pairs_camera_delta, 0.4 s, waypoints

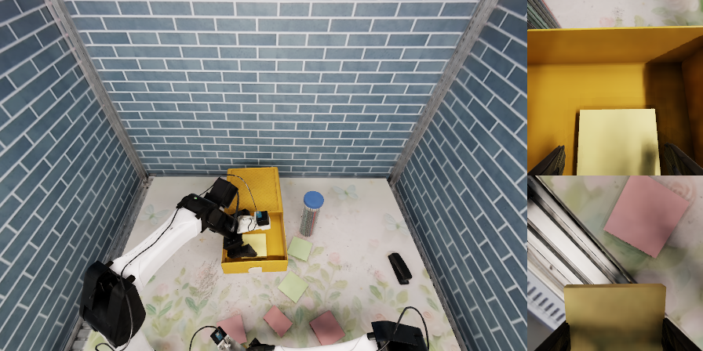R -49 491 647, -18 54 82, 68 -54 50, 74. L -35 196 770, 61 52 60, 4 74 -67, 86. Camera 888, 0 -68 -73

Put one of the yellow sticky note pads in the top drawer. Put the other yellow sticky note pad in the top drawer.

R: position x=+16 y=-111 z=-24 rotation rx=+2.3 ry=+2.1 rz=+2.2 grip=-11 | L: position x=-16 y=-42 z=-46 rotation rx=-1.8 ry=-5.1 rz=-6.0 grip=+1
